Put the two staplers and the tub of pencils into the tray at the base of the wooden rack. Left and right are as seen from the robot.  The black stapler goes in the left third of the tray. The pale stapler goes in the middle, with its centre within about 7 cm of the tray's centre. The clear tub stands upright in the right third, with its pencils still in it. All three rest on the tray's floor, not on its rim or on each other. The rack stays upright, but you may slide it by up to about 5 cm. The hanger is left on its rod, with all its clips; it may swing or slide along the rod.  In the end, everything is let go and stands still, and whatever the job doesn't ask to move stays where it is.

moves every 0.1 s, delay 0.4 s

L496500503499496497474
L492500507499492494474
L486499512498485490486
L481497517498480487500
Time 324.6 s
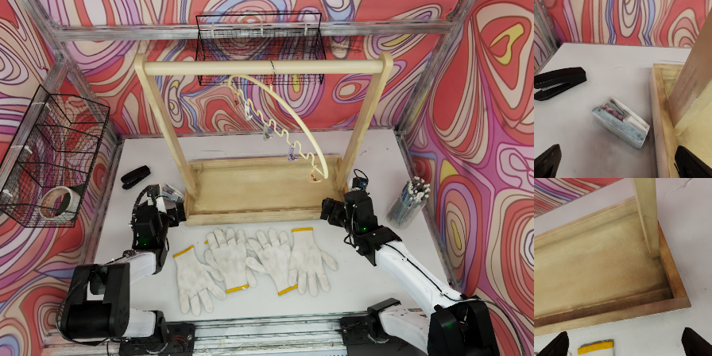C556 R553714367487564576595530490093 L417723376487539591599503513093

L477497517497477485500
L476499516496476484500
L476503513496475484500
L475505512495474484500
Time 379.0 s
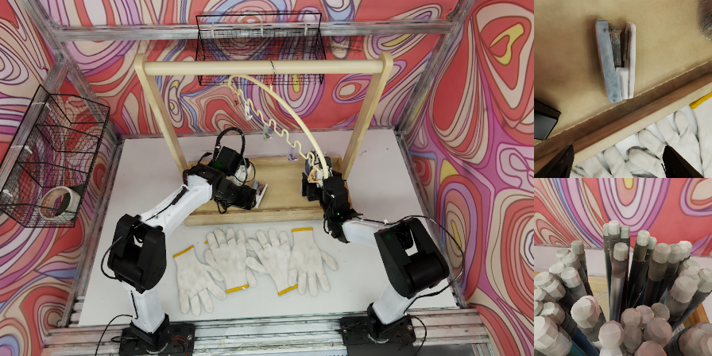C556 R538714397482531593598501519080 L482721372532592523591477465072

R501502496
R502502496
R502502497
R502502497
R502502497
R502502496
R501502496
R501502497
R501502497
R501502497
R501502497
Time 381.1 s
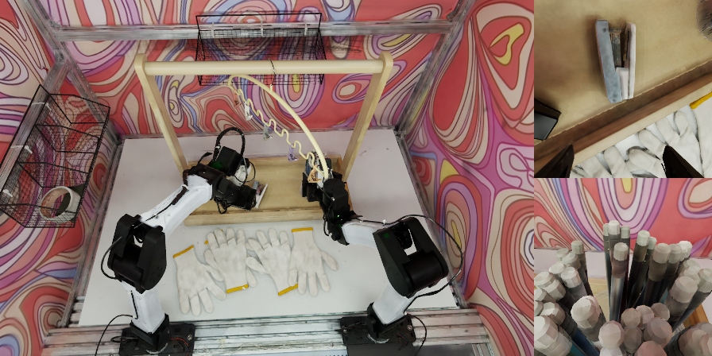C556 R538714396482529594598501518080 L482721372532592523591477465072

R500503499498500499514
R500503499498500499512
R500503499
R500503499
R500503499
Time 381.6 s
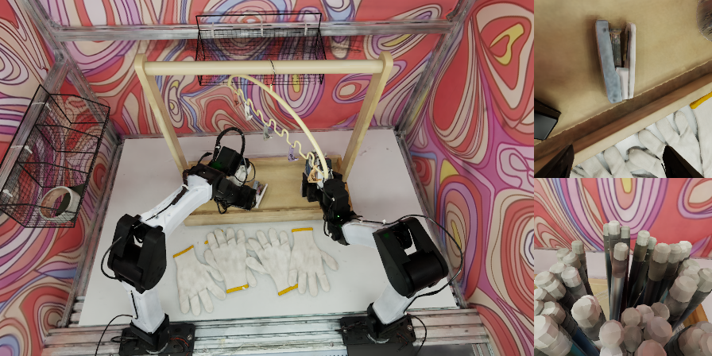C556 R539714396483529594598501518086 L482721372532592523591477465072

R502503487
R503503474
R505501462
R505495461
R506492467
R506496474
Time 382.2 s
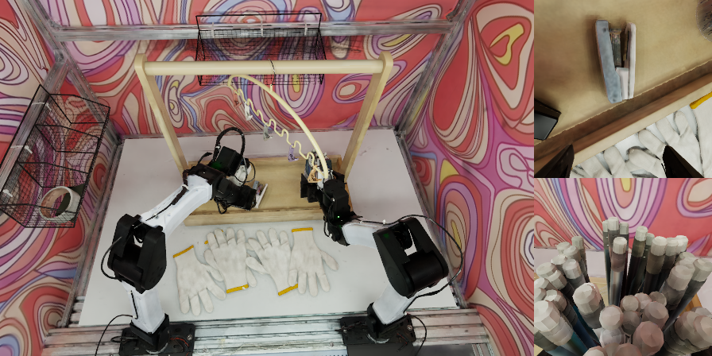C556 R539716393483531594598500518092 L482721372532592523591477465072

R505499479
R504500482
R504500484
R504500487
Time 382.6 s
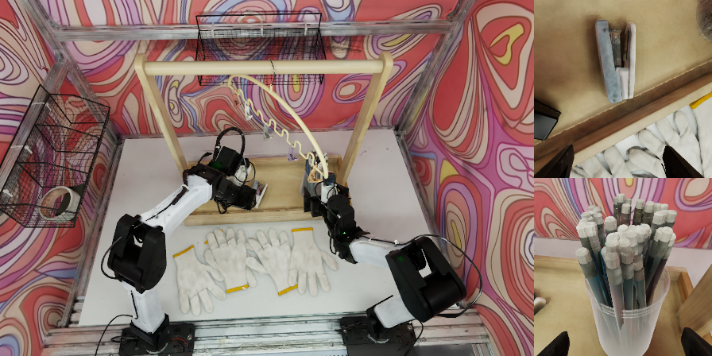C556 R541714383482530594598500519092 L482721372532592523591477465072

R503501488
R503501489
R503501489
R503500489
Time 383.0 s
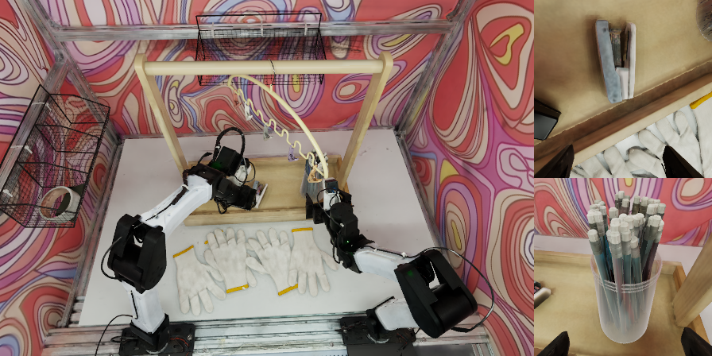C556 R542714377482529594598499519092 L482721372532592523591477465072

R502501492
R502501494
R502501497
R502501497
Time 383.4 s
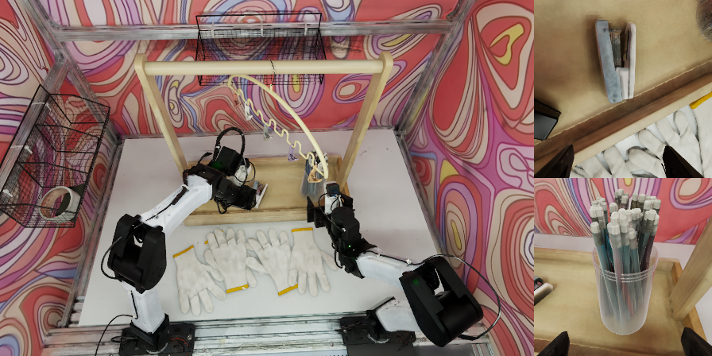C556 R542714374482529594598499519092 L482721372532592523591477465072

R501501497
R501501497
R501501497
R501500498
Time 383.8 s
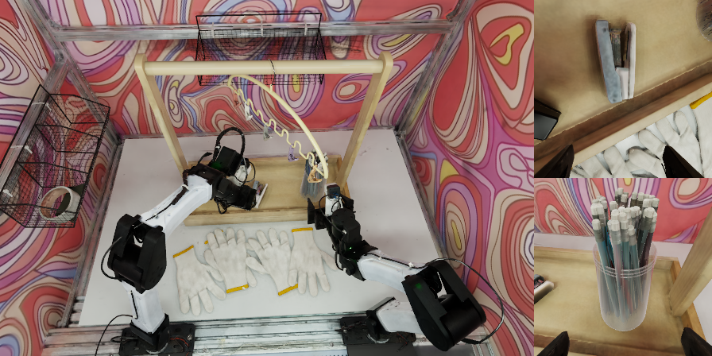C556 R543714373483530594598499519092 L482721372532592523591477465072

R501500498
R501500498
R501500498
R501500498
R501500498
R501500498
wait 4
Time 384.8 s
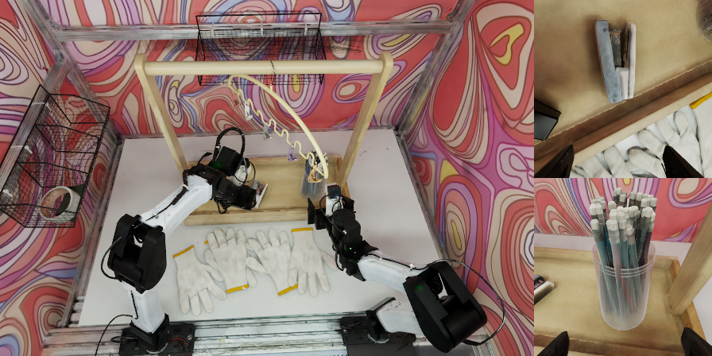C556 R543714373483530594598500518092 L482721372532592523591477465072

hold
hold
hold
hold
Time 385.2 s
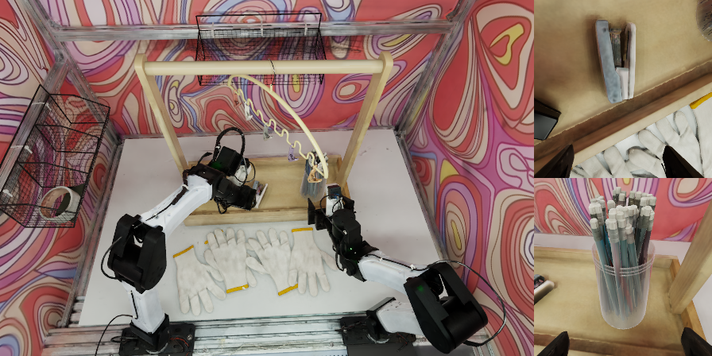C556 R543714373483530594598500518092 L482721372532592523591477465072

hold
hold
hold
hold
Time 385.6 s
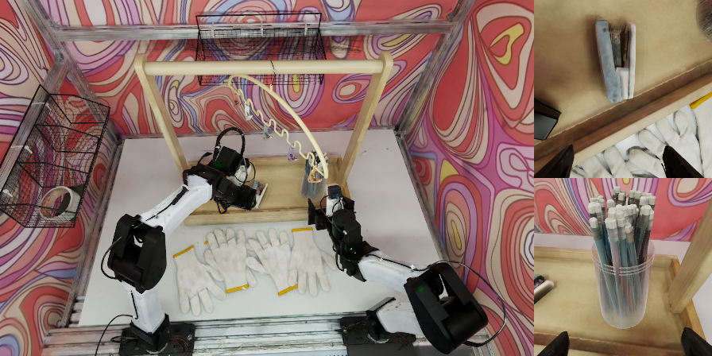C556 R543714373483530594598500518092 L482721372532592523591477465072

hold
hold
hold
hold
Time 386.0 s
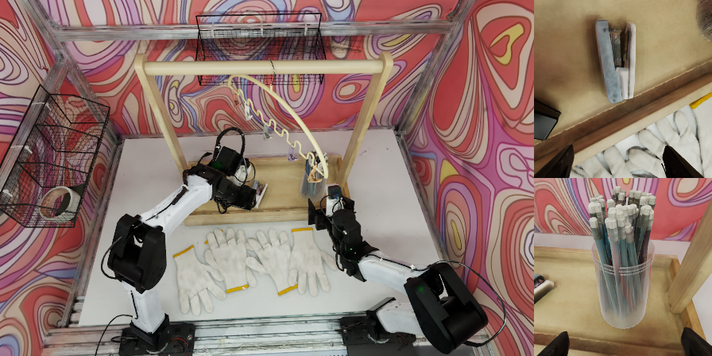C556 R543714373483530594598500518092 L482721372532592523591477465072

hold
hold
hold
hold
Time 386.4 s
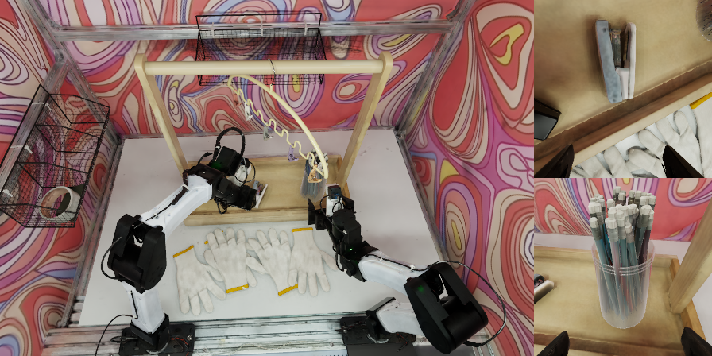C556 R543714373483530594598500518092 L482721372532592523591477465072

done
